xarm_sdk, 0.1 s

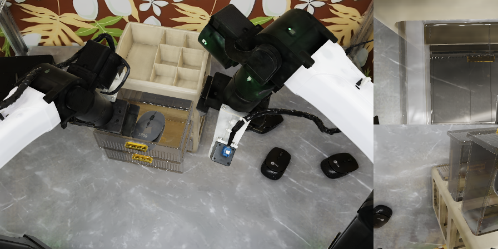R 239 -65 281, 24 20 -95, 24 93 26, 74. L 296 167 195, 43 -8 -90, -24 -97 -2, 89. Camera -125 4 779, 57 0 -82, 0 -100 0
right.set_servo_cartesian([238.6, -65.2, 281.4, 164.6, 10.0, 162.6])
right.set_gripper_position(658)
left.set_servo_cartesian([295.6, 166.5, 194.8, -178.5, -26.1, -14.3])
left.set_gripper_position(795)

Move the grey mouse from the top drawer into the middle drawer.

right.set_servo_cartesian([239.4, -65.5, 283.3, 163.8, 10.4, 162.8])
right.set_gripper_position(661)
left.set_servo_cartesian([293.7, 157.7, 191.9, -177.7, -25.1, -14.1])
left.set_gripper_position(803)
